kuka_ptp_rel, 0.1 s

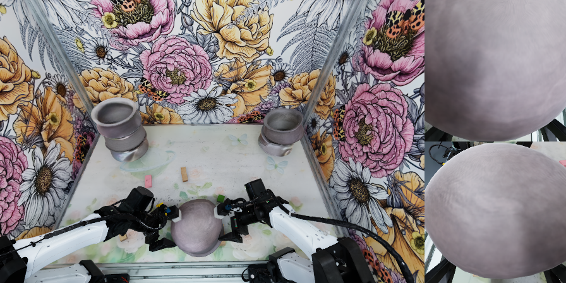R joints 18 65 27 -31 -52 -62, 155 -118 96, -2 82 -58, 100 1 -1, 93. L joints -40 71 31 -18 35 33, 146 54 85, -3 -72 -70, -99 -7 12, 93. Camera -121 -67 862, 66 -4 -75, -6 -100 0

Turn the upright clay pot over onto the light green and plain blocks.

R: PTP_REL {A1 0.07, A2 0.91, A3 -1.13, A4 2.12, A5 0.13, A6 0.12}
L: PTP_REL {A1 -0.02, A2 0.93, A3 -1.05, A4 2.38, A5 0.11, A6 -0.01}
